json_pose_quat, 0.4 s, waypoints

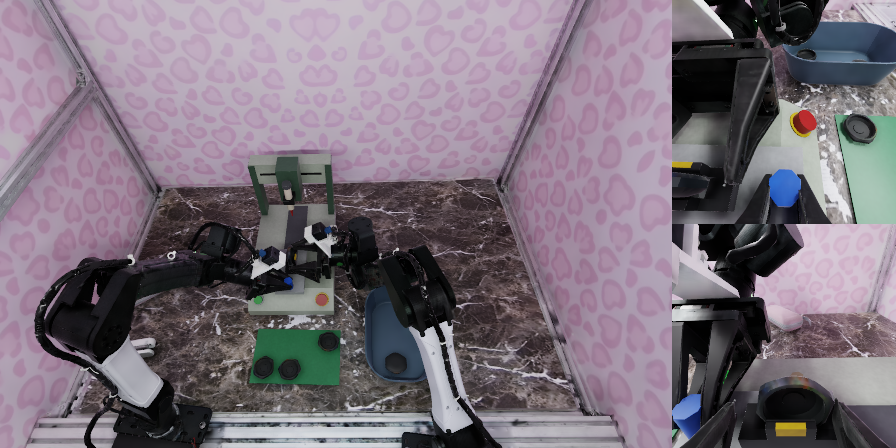R 383 75 105, -13 99 -6, 99 12 -4, 67. L 313 86 96, 11 -87 -48, -99 -12 0, 19. Camera -123 -116 898, 62 10 -78, 12 -99 -3
{"right": {"position": [0.383, 0.075, 0.105], "rotation": [0.523, -0.492, -0.537, -0.443], "gripper": 0.067}, "left": {"position": [0.313, 0.086, 0.096], "rotation": [0.337, 0.646, -0.570, 0.380], "gripper": 0.019}}

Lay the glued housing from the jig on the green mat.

{"right": {"position": [0.388, 0.081, 0.110], "rotation": [0.518, -0.490, -0.535, -0.454], "gripper": 0.068}, "left": {"gripper": 0.014}}
